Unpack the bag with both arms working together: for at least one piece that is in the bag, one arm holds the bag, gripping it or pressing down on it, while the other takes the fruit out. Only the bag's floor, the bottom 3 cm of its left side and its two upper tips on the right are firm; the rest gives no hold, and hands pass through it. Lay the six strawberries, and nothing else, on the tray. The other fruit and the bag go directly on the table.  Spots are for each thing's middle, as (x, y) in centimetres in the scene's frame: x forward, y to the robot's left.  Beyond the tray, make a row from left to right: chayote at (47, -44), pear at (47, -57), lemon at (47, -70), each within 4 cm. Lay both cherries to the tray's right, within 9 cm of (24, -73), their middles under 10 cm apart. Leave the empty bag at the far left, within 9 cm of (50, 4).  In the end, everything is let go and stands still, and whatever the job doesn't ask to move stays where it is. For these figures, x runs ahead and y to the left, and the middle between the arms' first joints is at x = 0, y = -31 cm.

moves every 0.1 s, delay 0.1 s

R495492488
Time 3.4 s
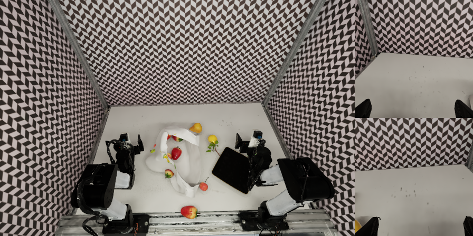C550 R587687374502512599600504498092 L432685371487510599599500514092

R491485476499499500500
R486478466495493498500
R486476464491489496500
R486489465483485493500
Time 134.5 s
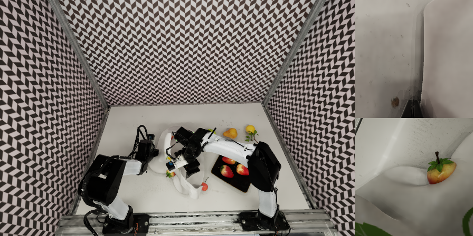C550 R501698330469593480449501586084 L461716367515571569598499480002

R484514500
R484512501
R484512501
R484511501
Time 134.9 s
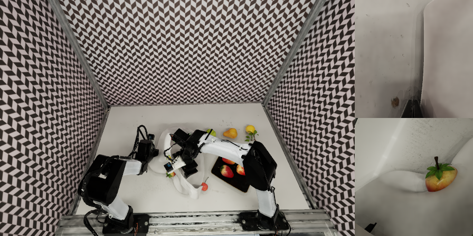C550 R499701330469593480448501585084 L461716367515571569598499480002

R486510500
R487508500
R489507500
R490506500
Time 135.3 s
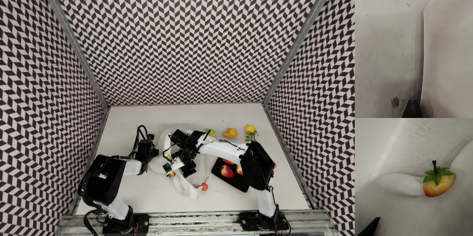C550 R497702330469593480447501585084 L461716367515571569598499480002

R491506500
R491506499
R492506499
R495504499
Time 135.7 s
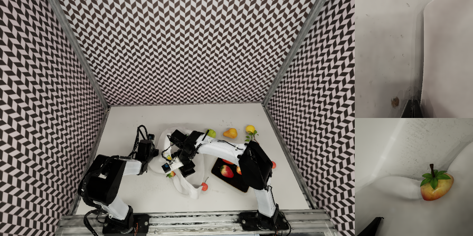C550 R496703330469593480447501585084 L461716367515571569598499480002

R498501500
hold
hold
hold
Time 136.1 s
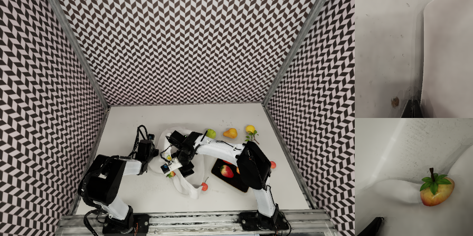C550 R495704329469593479447501585084 L461716367515571569598499480002

R489509503500494504494
R479519505499489508494
R476527507499484511500
R479530508499480513500
R485523506500484511500
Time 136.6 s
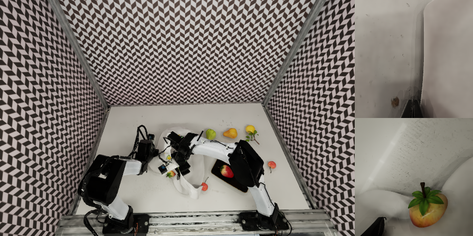C550 R489710330465590474440500580079 L461716367515571569598499480002

R488516505501489509500
R493509504502493506500
R496506502502496504500
R499505502501497502500
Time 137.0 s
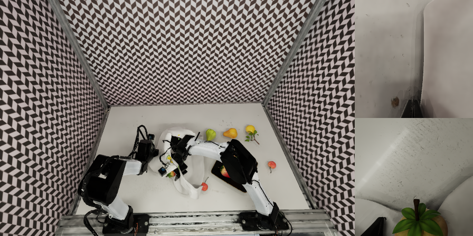C550 R485716331461587470433495574079 L461716367515571569598499480002

R501504501
R503505500
R502504500
R503504500
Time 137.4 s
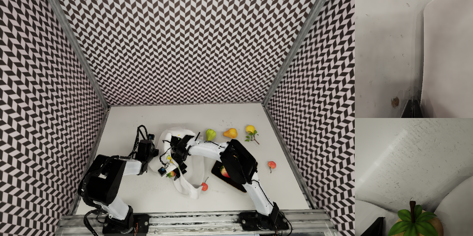C550 R485716331460587471432494573079 L461716367515571569598499480002

R503504500
R502502500500499500460
R502502500500500500460
R502502500500500500460
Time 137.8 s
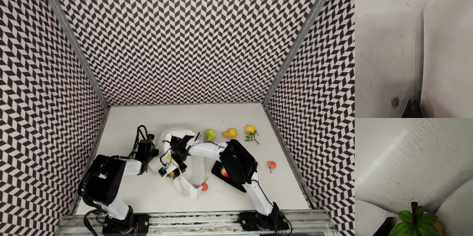C550 R485717331460587470431493572059 L461716367515571569598499480002

R502502500499500499460
R502502499499500499460
R502502499499500499460
R502496500
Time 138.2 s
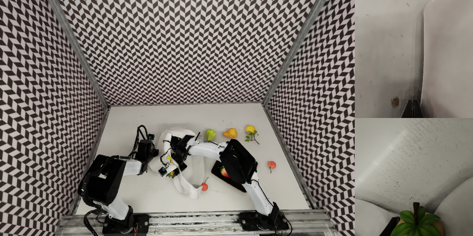C550 R485717332460587470431493572048 L461716367515571569598499480002

R504490500
R511480501501502499490
R518470501502504498490
R516471501502503498490
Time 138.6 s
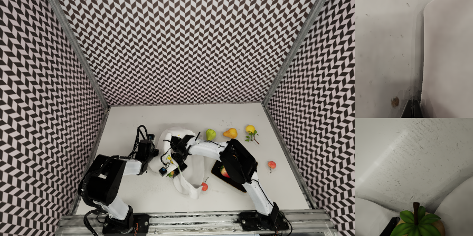C550 R485717332460586470431493572048 L461716367515571569598499480002

R511472501503503500490
R505479502503502500490
R504485501503501500490
R503487501503501499490
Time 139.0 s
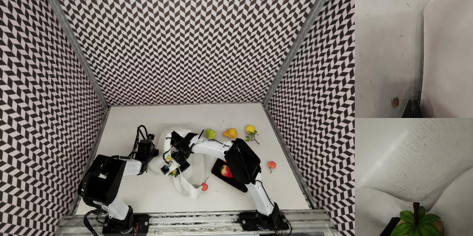C550 R488712332460587470432494573048 L461716367515571569598499480002

R503487502503501500490
R502487502503501500490
R501489502
R501495501
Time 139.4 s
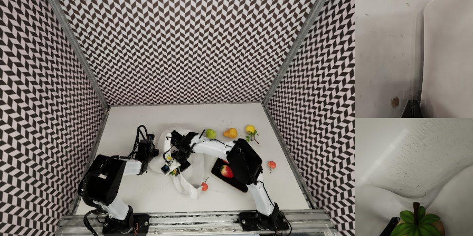C550 R489710332460587471432493573048 L461716367515571569598499480002

hold
R500503500
R500502499
R500502499
